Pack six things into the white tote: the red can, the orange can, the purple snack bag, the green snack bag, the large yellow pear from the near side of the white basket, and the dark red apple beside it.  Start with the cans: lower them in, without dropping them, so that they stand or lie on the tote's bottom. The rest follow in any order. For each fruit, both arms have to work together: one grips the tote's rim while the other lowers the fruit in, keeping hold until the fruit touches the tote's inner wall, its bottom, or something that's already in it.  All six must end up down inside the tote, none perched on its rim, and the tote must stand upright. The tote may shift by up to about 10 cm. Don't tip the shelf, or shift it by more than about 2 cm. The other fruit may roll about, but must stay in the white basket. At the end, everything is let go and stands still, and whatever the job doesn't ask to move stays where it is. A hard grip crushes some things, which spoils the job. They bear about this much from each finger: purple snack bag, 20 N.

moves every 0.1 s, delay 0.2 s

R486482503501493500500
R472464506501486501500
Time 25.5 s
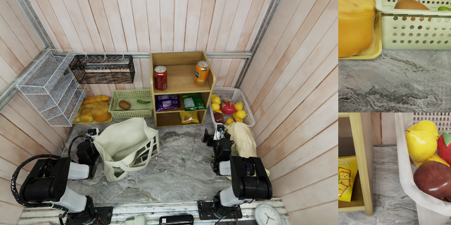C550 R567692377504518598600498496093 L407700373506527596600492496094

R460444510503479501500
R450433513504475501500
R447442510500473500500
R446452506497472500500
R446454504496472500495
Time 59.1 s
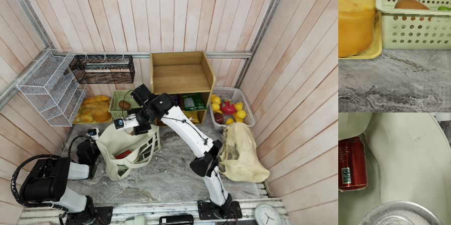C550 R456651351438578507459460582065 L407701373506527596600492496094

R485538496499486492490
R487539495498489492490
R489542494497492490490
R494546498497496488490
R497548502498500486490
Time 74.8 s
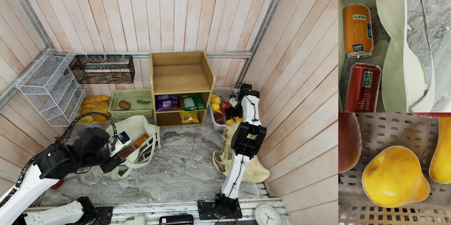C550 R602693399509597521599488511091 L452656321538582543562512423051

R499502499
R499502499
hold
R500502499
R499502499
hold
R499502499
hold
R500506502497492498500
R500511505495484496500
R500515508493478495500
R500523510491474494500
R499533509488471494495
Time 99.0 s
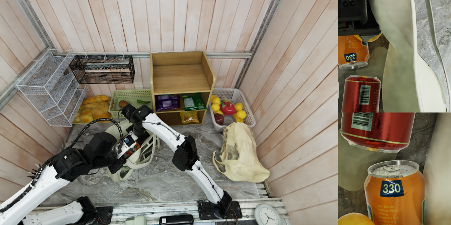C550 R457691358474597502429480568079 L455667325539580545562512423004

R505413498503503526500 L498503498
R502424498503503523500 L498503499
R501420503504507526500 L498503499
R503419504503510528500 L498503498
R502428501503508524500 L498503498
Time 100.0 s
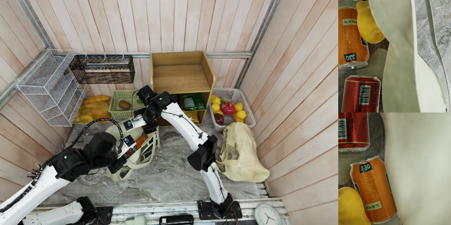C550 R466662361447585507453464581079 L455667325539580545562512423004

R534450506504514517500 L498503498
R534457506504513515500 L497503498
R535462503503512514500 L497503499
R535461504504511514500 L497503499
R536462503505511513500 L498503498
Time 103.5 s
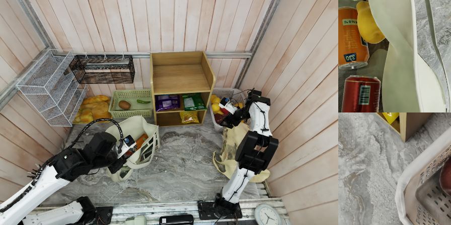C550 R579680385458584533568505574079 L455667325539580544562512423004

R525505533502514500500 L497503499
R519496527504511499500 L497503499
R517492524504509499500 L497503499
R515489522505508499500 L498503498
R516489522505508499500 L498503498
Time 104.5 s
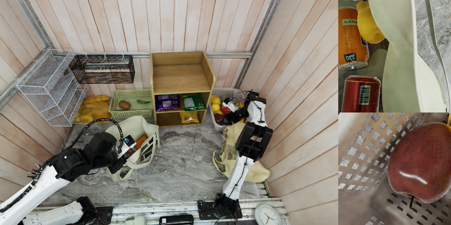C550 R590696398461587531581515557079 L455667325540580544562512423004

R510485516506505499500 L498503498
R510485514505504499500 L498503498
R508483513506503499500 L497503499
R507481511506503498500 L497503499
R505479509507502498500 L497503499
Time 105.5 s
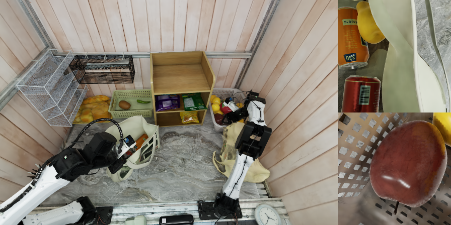C550 R592699401463587532583517553079 L455667325540580544562512423004

R500488503504500500500 L497503499
R499491501 L498503498
R498491501 L498503498
R498492501 L498503498
R498493501 L497503499
R498496501 L497503499
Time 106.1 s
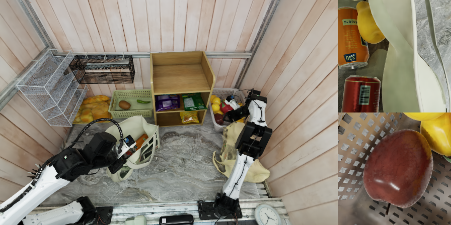C550 R593696402464587535584514552079 L455667325540580544562512423004

L497503499
R499503499 L498503498
R499503499 L498503498
R499503499 L498503498
R500502499 L497503499
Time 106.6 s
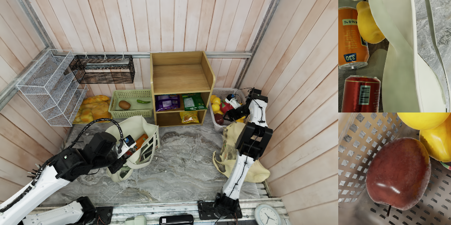C550 R593693403464586537584513553079 L455667325540580544562512423004

R500502499 L497503499
R500502499 L497503499
R500502499 L498503498
R500502500 L498503498
L498503498
R496514507499496500508 L497503499
R492526515499491501508 L497503499
R488537521500487501505 L497503499
R486545522499488502500 L498503498
R481544517498490502500 L498503498
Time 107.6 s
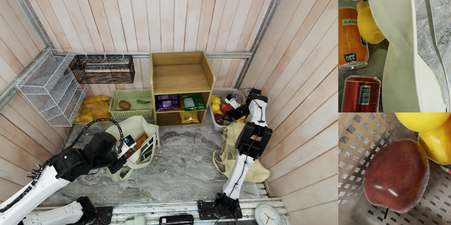C550 R593695405463585537583512555086 L455667325540580544562512423004

R482534516500493501500 L498503499
R486524516502495500500 L497503499
R489522514502496500500 L497503499
R490525511500497500500 L497503498
R492525507499497501500 L498503498
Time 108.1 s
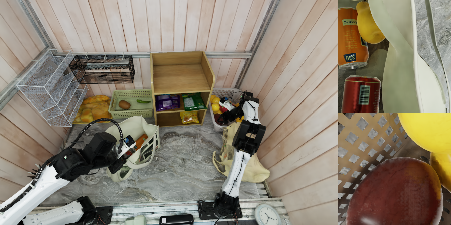C550 R589706410459585533578514562087 L455667325540580544562512423004

R492525506498498501500 L498503498
R492524505497498501500 L497503499
R491525505497498501500 L497503499
R491526506497498501500 L497503499
R491524507 L498503498
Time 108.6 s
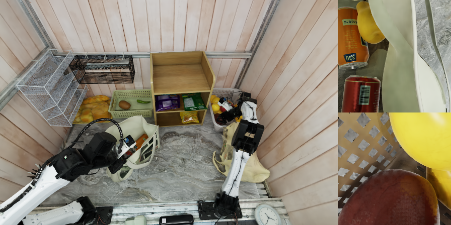C550 R588709412459585534577512563087 L455667325540580544562512423004

R493521507 L498503498
R495518506 L498503498
R496516505 L497503499
R496514505 L497503499
R496515504 L497503499
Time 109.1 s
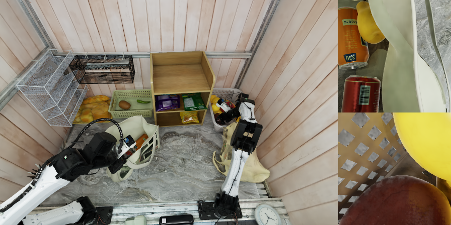C550 R586712413458585533576513563087 L455667325540580544562512423004

R496515504 L498503498
R497513504 L498503498
R498507503 L498503499
R500502502 L497503499
R499498501 L497503499
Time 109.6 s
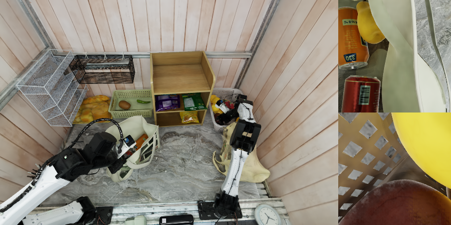C550 R586716413457585531576515564087 L455667325540580544562512423004

R499498501 L497503499
L498503498
L498503498
L498503498
L497503499
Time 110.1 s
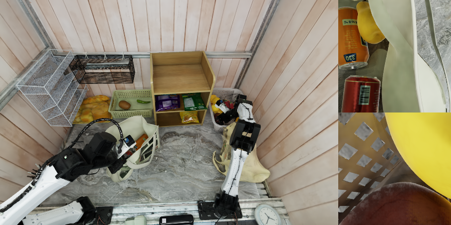C550 R585716414457585532576514564087 L455667325540580544562512423003

L497503499
R501500499500500500493 L497503499
R501500499500500500493 L498503498
R501500499500500500486 L498503498
R502500499500500500486 L498503498
R502500499500500500486 L497503499
R502500499500500500486 L497503499
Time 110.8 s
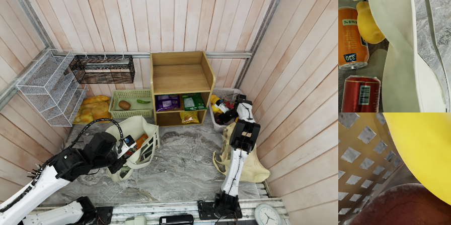C550 R585715414457585531575514564075 L455667325540580544562512423004

R502500499500500500486 L497503499
R502500499500500500486 L498503498
R501500499500500500493 L498503498
R501500499500500500493 L497503499
R500500499500500500493 L497503499
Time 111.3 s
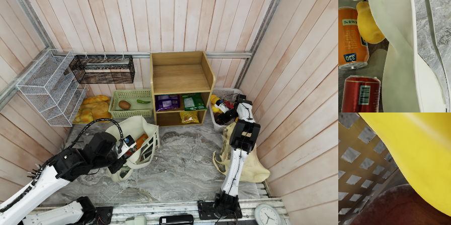C550 R585715414457585531575514564072 L455667325540580544562512423003

L497503499
L498503498
L498503498
L498503498
L497503499
L497503499
L497503499
L498503498
L498503498
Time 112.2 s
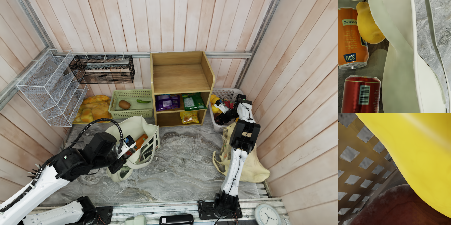C550 R585716414457585531575514564072 L455667325540580544562512423004

L497503499
L497503499
L497503499
R503479497 L498503498
R507460494501500499490 L498503498
R509437493505500497490 L497503499
R512421492509500496490 L497503499
R505416482512497494490 L497503499
R498416474514493494490 L498503498
R486426461514489494490 L498503498
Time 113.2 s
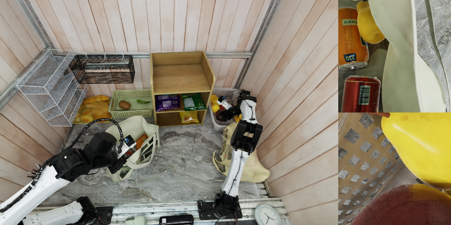C550 R587703412458584534576512564072 L455667325540580544562512423004

R480437455514485494490 L498503498
R475447453514483495490 L497503499
R473447457515482495490 L497503499
R468448459515481496490 L497503499
R463449459515480496490 L498503498
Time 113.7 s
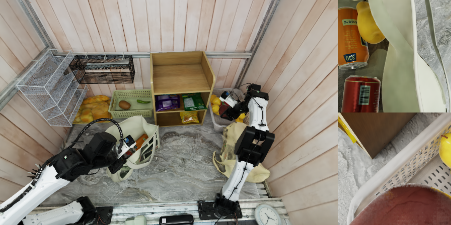C550 R581676395460582541566496575071 L455667325540580544562512423003

R461458464513481498490 L498503498
R460466471510482499490 L497503499
R458474479508484500490 L497503499
R457480483507485500490 L497503499
R455483484506486500490 L498503498
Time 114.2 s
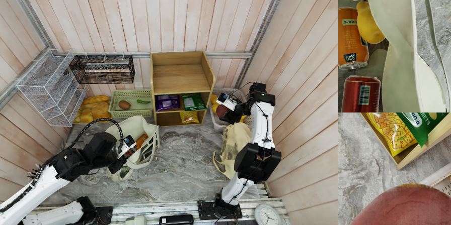C550 R570659380456578546549478584071 L455667325540580544562512423003

R453482487507487501490 L498503498
R454481489507487501490 L497503499
R454483492506488501490 L497503499
R455484496507489501490 L497503499
R455485497506490501490 L498503498
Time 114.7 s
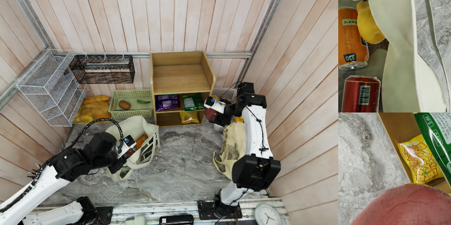C550 R552654373450576541533472590071 L455667325540580544562512423003

R456486498506492501490 L498503498
R457486500507493500490 L498503498
R459486501507493499490 L497503499
R460487502507494499490 L497503499
R460486503507494499490 L497503499
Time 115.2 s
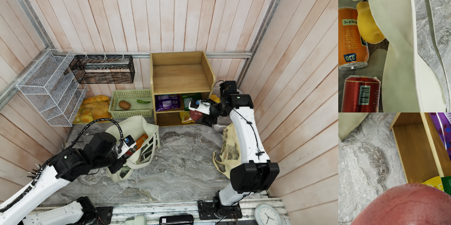C550 R533650369442574536517468593071 L455667325540580544562512423003

R460484505507494499490 L498503498
R458483506508494500490 L498503498
R457483508508494500490 L497503499
R457488510507494500490 L497503499
R456490511506494499490 L497503499
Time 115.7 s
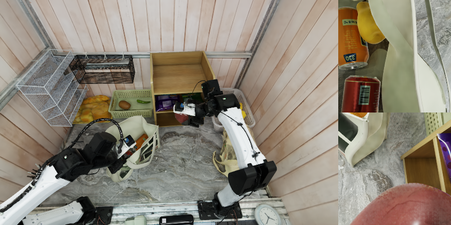C550 R515647365439573530502463593071 L455667325540580544562512423003

R456490511507494499490 L498503498
R456489510507494499490 L498503498
R455490508507493499490 L497503499
R454491508507493499490 L497503499
R455494506506493499490 L497503499
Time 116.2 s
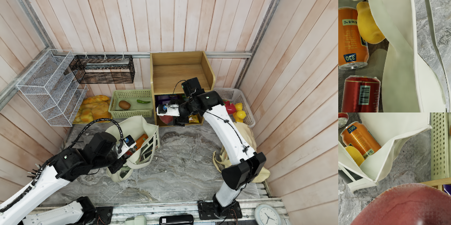C550 R497645363436573525488459591071 L455667325540580544562512423003

R455498505506492498490 L498503498
R455501504505491497490 L498503498
R456502503505491497490 L498503498
R457509501505489495490 L497503499
R458514499505488493490 L497503499
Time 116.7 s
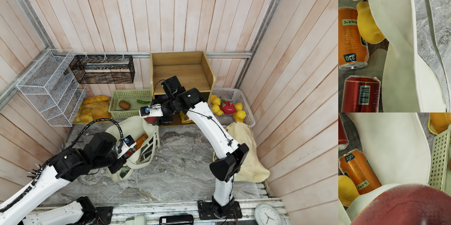C550 R479644362434573519475455586071 L455667325540580544562512423003

R460517499505487493490 L497503499
R465526497504487491490 L498503498
R472534494503487489490 L498503498
R476537493503487488490 L497503499
R479540493502488488490 L497503499
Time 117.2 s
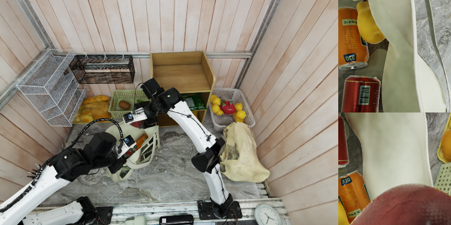C550 R463650359437577510457454578071 L455667325540580544562512423003

R483543492501490488490 L497503499
R486546492499491487490 L498503498
R489537495500494490490 L498503498
R488540497500496490490 L497503499
R490542495499498490490 L497503499
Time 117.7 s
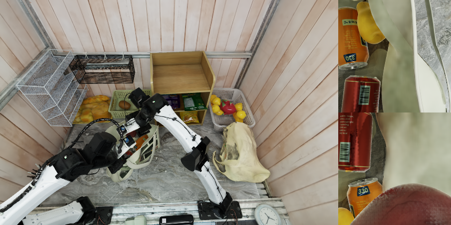C550 R455664355447585501440462571071 L455667325540580544562512423003

R487544496499498491490 L497503499
R485547497499500492490 L498503498
R484548499499503492490 L498503498
R485548500499505492490 L497503499
R486535503500505495490 L497503499
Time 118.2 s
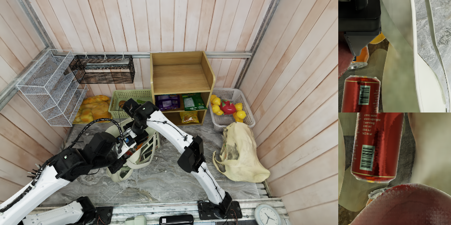C550 R453680350459591494433474570071 L455667325540580544562512423003

R489532503499506496490 L497503499
R492529504499506496490 L498503498
R493529503498506496490 L498503498
R493527502499505496490 L497503499
R493525501499505496490 L497503499
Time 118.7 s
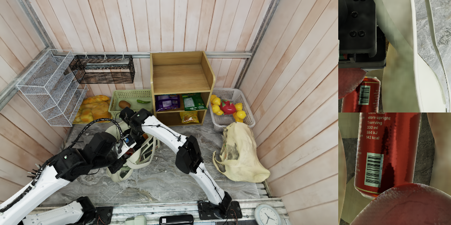C550 R451691349465593493435481573071 L455667325540580544562512423003

R494524501499504496490 L497503499
R494522502499504497490 L498503498
R495522502499504497490 L498503498
R495522501499503497490 L497503499
R495521501499503497490 L497503499
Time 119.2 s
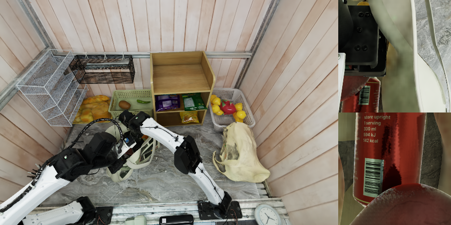C550 R450696349467594492437484576071 L455667325540580544562512423003

R495519501499502497490 L497503499
R495516501500502497490 L498503498
R496514501500502497490 L498503498
R496511501 L497503499
R496511501 L497503499
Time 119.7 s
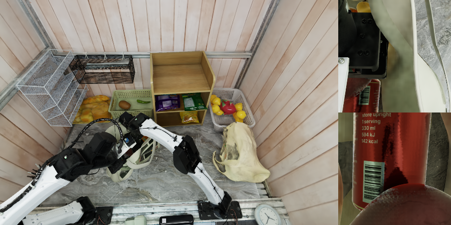C550 R450699348468594492438486577071 L455667325540580544562512423003

R496511501 L497503499
R496510501 L498503498
R497508501 L498503498
R498507500 L497503499
R499507500 L497503499
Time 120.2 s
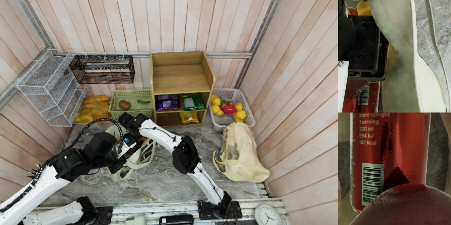C550 R450699349469595493439486578071 L455667325540580544562512423003

R499507499 L498503499
R500507499 L499502499
R500507498 L498502499
R501507498 L498502499
R501507497 L498502499
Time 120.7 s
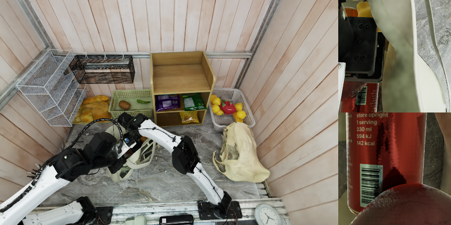C550 R449700349468595494439485578071 L455667325540580544562512423003

R502507497 L498502499
R502507497 L498502500
R503507496 L498502500
R503507496498499498490 L498502499
R503507496498499498490 L498502499
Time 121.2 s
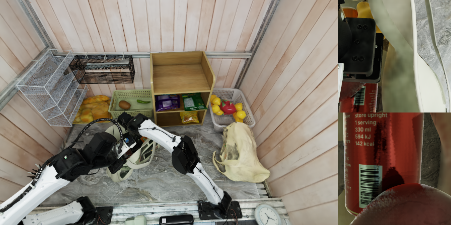C550 R448700350468594495440484578071 L455667325540580544562512423003

R504507495498499498490 L498502499
R504507495497499498490 L498502499
R505507495497499497490 L499502499
R506506494497499497490 L498502499
R505506494497499497490 L498502499
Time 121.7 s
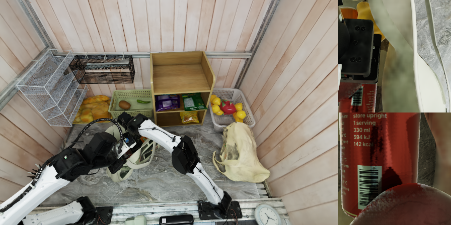C550 R447700350466594496440482578071 L455667325540580544562512423003

R503506490497499497490 L497502496
R502506486497499497490 L495502493
R498506478497499497490 L492502487
R495506470496499497490 L489503481
R496506466496499496490 L489503479
R499506466495499496490 L489503479498502502498
R504506473494499495490 L493503484498503503498
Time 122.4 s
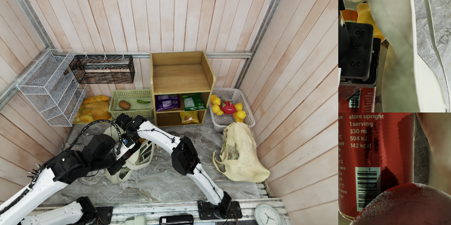C550 R445699349465593498441479578071 L454667323539580546564512424003

R508507479494499494490 L495503488498504503498
R514507490494499494490 L498503494498504503498
R518507498494499494490 L500503498498504503498
R518506498494499494514 L500502498499504503498
R517506497494499494511 L499500496499505502498
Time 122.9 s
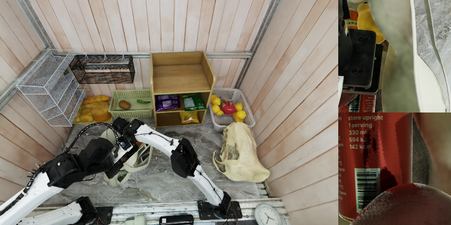C550 R442699345464593498441478577071 L452667321539580546565512425003

R517505496495499495507 L499500496499505502498
R512491500 L499500496499505502498
R509486501 L500500496499505502498
R509486501 L500500496499505502498
R509471500500496503500 L500500496499505502498
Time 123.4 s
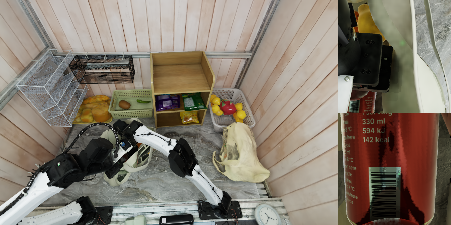C550 R444705344470595494439485578082 L452667321539580546565512425003

R509456502502494505500 L500500496499505502498
R507451504503494506500 L500500496499505502498
R503439508506494510500 L500500496499505502515
R503433508507494513500 L500500496499505502515
R503433508507494514500 L501498497500504500511
